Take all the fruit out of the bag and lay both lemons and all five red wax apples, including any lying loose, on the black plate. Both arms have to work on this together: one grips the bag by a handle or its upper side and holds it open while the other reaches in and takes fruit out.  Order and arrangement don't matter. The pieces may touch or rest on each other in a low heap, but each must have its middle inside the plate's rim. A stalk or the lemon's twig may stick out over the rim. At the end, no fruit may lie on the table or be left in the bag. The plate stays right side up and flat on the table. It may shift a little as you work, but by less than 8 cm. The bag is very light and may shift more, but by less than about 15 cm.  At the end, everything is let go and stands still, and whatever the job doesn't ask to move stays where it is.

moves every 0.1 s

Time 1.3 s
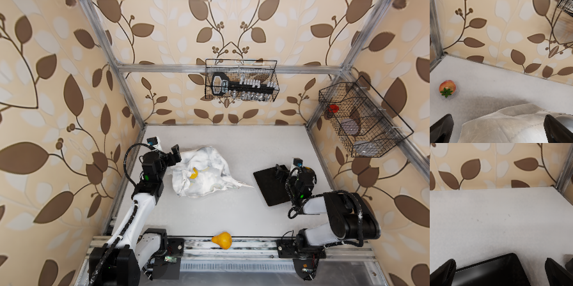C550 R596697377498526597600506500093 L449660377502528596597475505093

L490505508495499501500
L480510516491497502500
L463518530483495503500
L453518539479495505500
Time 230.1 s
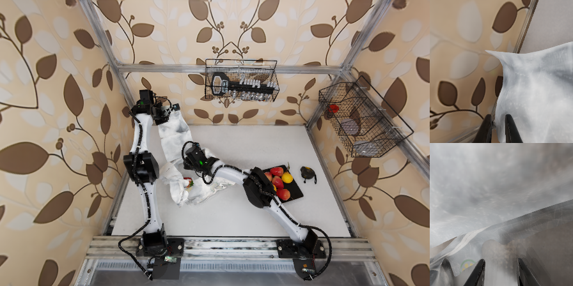C550 R462713389446566552583553520031 L439664437524569569530562428013

hold
R500501500505494495500
R500502500509490491500
R499501500509490492469
R497500499508491492469 L502499500
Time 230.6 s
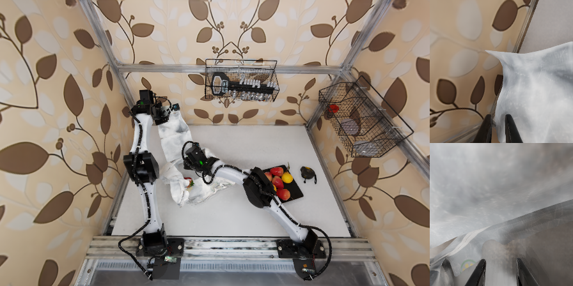C550 R462713389445566552582553521030 L438664437523569569532561428013

R495499499508491492471 L503498501
R494498498508491492471 L504498501
R493497498509491492471 L504498501501503500490
R493496497509492492490 L506498501501504499490
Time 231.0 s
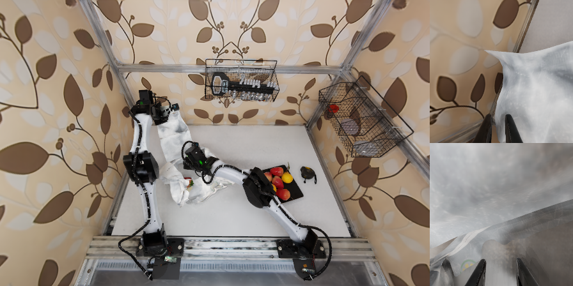C550 R461713389445566551582553521030 L437664437521569569532561428013

R493496497509492492490 L507497501502504499490
R494496497509492492490 L508498501502504499490
R495496497509492492490 L509498501502504499490
R495496497509492492490 L510497500502505499490
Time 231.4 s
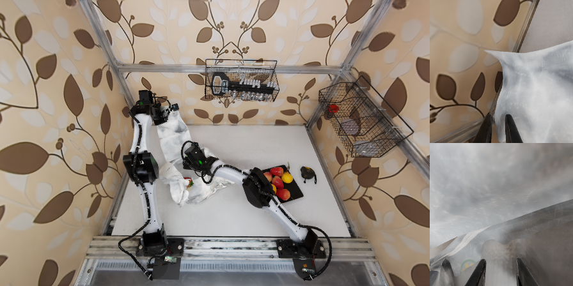C550 R461713389445566551582553521030 L436665437520570569533561428013

R495496497509492492490 L510496500502505499490
R495496497509492492490 L511495499502505499490
R495496497509492492490 L511495499502505499490
R495496497509492492490 L511495499502505499490
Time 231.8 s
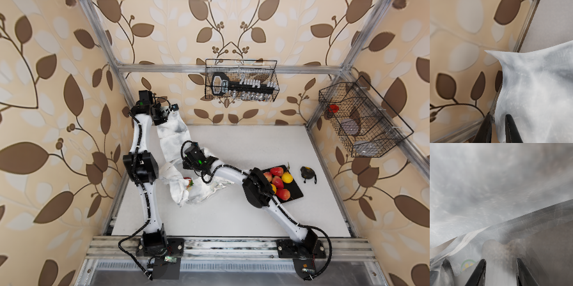C550 R461713389445566551583552521030 L436665437520570569533562429013

R496496497509492493490 L512494499501506499490
R497496498509493493490 L514494499501506498490
R498496498509493493490 L515493499502506498490
R499497499509493493490 L517492501503507497490
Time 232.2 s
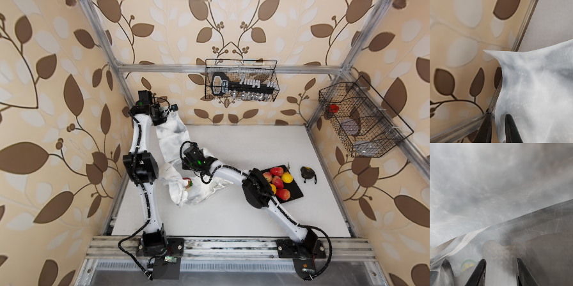C550 R460712389445566551583552522029 L434666437517571568534561428013

R500497500508493493490 L518492501503508497490
R500497500508493493490 L518491501503508497490
R500497500508493493490 L519491501503508497490
R500497500508493493490 L519491501503508497490
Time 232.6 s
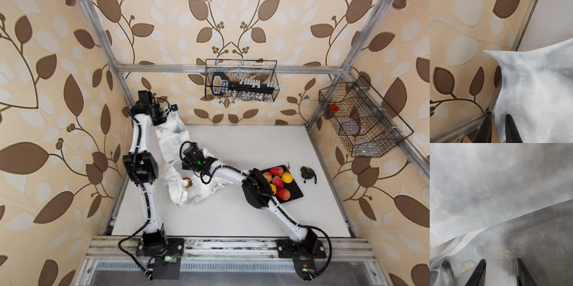C550 R460712389445566551583552522029 L434666436517571568534561428013

R500497500508493493490 L519491502504508497490
R500498500507493494490 L521490502504509496490
R500500499506494494490 L525489503504510495490
R501501499504494495490 L527488503505511495490
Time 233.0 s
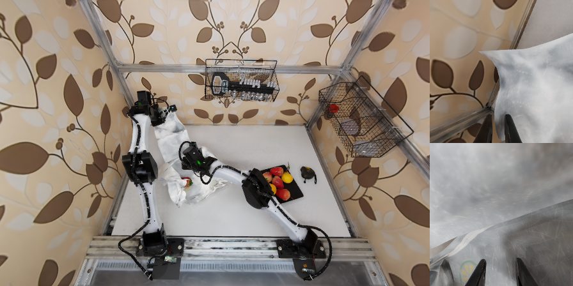C550 R459711389445565553583548528024 L430667437511572569533562429006

R501502498503495496490 L530488503505512494490
R505504501499499498481 L537488498503513491500
R513506511498504499487 L546497490497514488500
R521508518496508499488 L544499488495513487500
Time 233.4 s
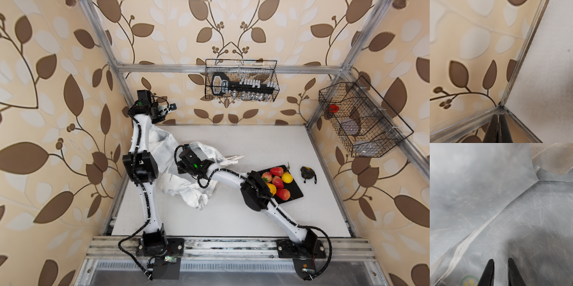C550 R454709383440563550580545540013 L431664440510567573529568433000

R520509516495509499488 L532499487495510488500
R519508514495508499490 L518498487496507489500
R516508511496508499490 L512496490498505491500
R511507505497506499490 L508494493499504492500
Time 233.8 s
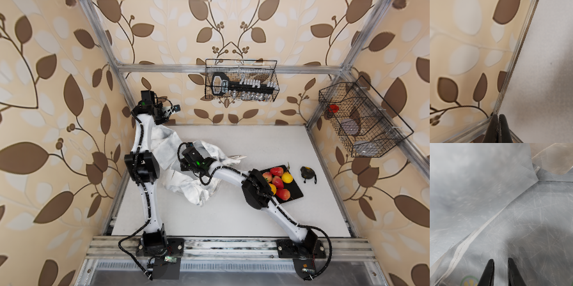C550 R457711387442564550581547534013 L437666438519570569529563428000

R506505501498504498490 L505493495500503494500
R504503500500502498490 L504490497501502497500
R503502500 L503490499
R502502500 L502489500
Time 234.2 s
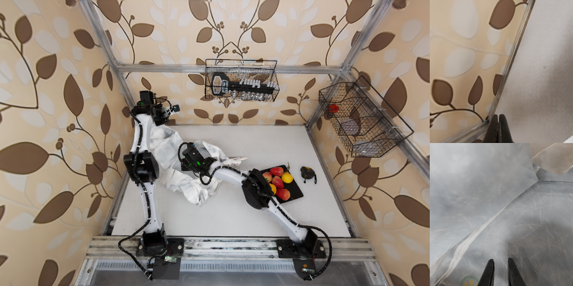C550 R458711387443565551582547532013 L438666437523570568530561427000

R502502500 L501491501
R501502500 L501492501
R501503499 L501493501
R501503499 L500497500
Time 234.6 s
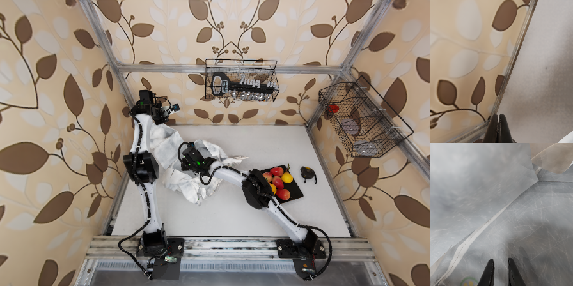C550 R459711388444565552583547531013 L438664437523569569530562428000

R501503499
R501503499
R501503499 L499502501
R501503499 L499503501
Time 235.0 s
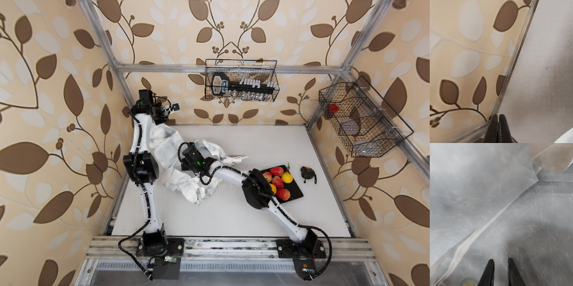C550 R459711388444565552583546531013 L438663437523568569530563428000

R500503499 L498503501
R500503499 L498503501
R500503499 L499503501
R500503499 L499503501
R502503500499499499514 L499503501
R503504500499499499507 L499503501
R504504501499499500512 L499503500
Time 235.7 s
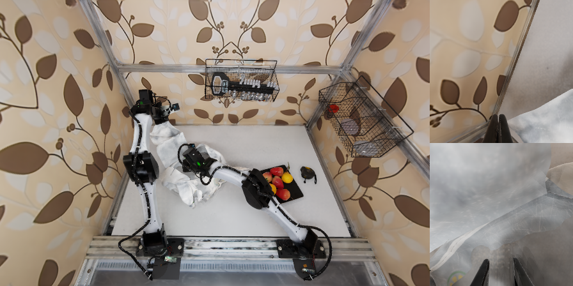C550 R461714387448568551585541532023 L438663437523568569530563428000

R497495503500500505500 L499503500
R497494503500500506511 L499503500
R497493503499500507508 L500502500
R497492503498500507511
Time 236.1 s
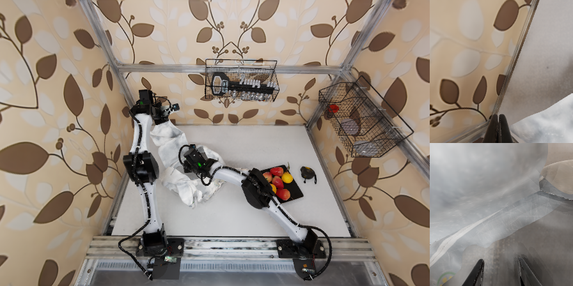C550 R463716388449568552586539533035 L438664437522568569530563428000

R496489503498500508507
R497489503498500508511
R497490503498500508508
R497492503497500508512
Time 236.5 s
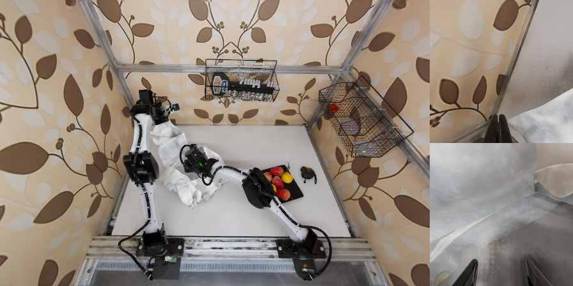C550 R464715388449568553586538533048 L438664437522569569530563428000

R497493503497500509508
R496493502497500509505
R495494502497501509500
R494494502496500508500
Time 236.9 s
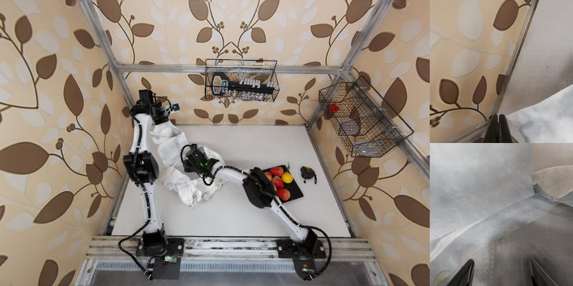C550 R464715389449567553586538534054 L438664437522569569530563428000

R494494502496500508500
R494494502496500508500
R494494502496501508500
R494495501497501507500
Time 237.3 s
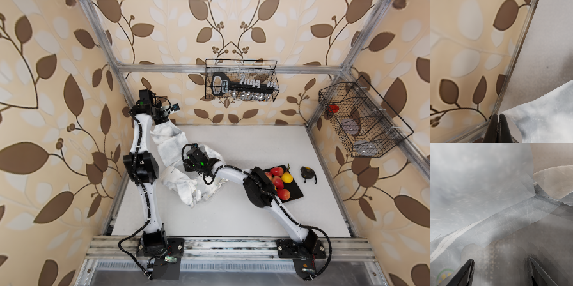C550 R465715389447567552585541533054 L438664437522569569530563428000

R494495500498501506500
R494496499499500504500
R495496498499500503500
R495497498
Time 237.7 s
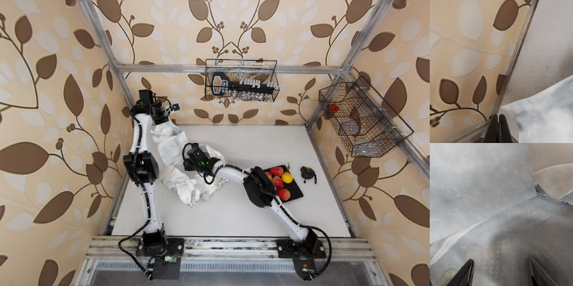C550 R464715390446567552584544531054 L438664437522569569530563428000

R495497498
R496496498
R496497499
R497497499
R497497500
R497497500
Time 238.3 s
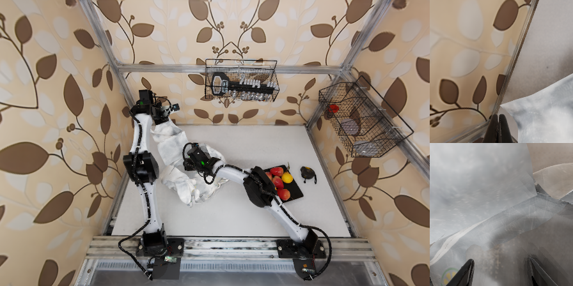C550 R464714390446566551584545531054 L438664437522569569530563428000

R498497501
R498498501
hold
hold
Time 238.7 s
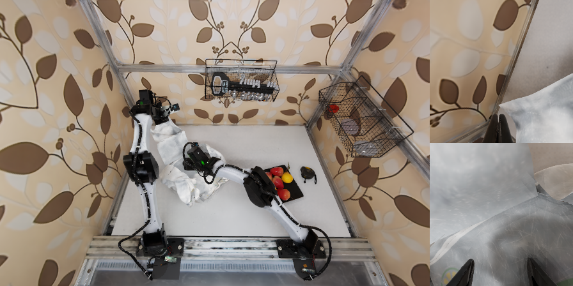C550 R464714390445566551583546531054 L438664437522569569530563428000

hold
hold
hold
hold
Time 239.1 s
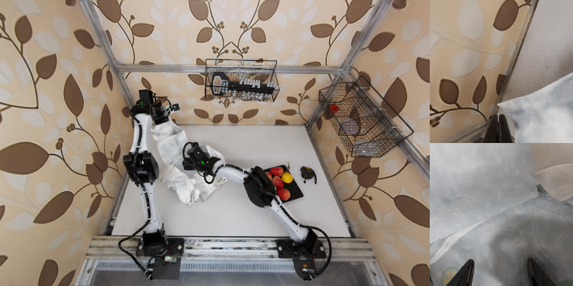C550 R464713390444566551583546531054 L438664437522569569530563428000

hold
R501502501
R501502500
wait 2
R501502500501500499521
R501501500501500499521
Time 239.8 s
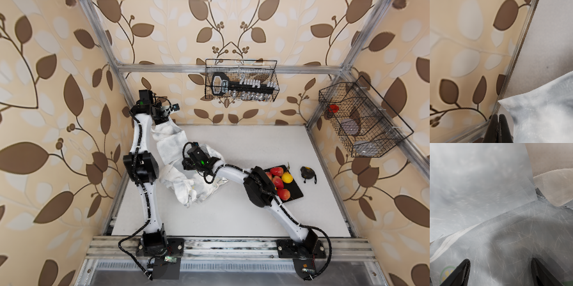C550 R464713390445566552584544532068 L438664437522569569530563428000

R500502499500500500513
R499502497
R499502497
R499502497
R499502497
R499502497
R499502497
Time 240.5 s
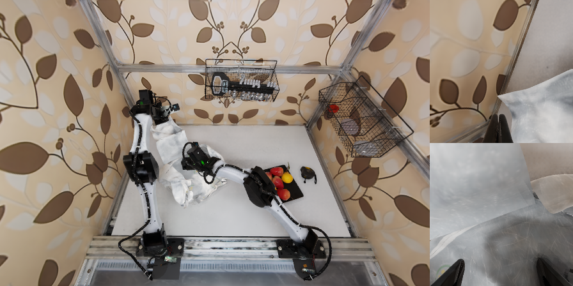C550 R464713391446565553584544532075 L438664437522569569530563428000

R499502497
R499502497
R499501497
R500501498
R500501498
R500501498
R500501497
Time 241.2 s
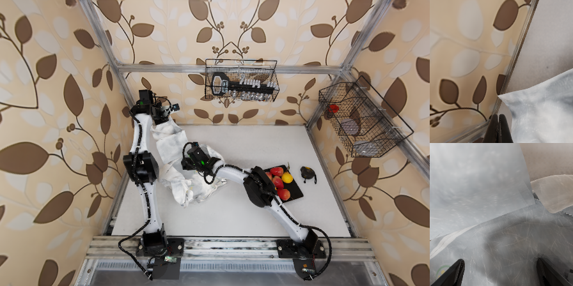C550 R464713391446565553584544532075 L438664437522569569530563428000

R500502498
R500502498
R500502498
R500502498
R500502498
R500502498
R500502498
R500502498
R500502498
R499501498499500500493
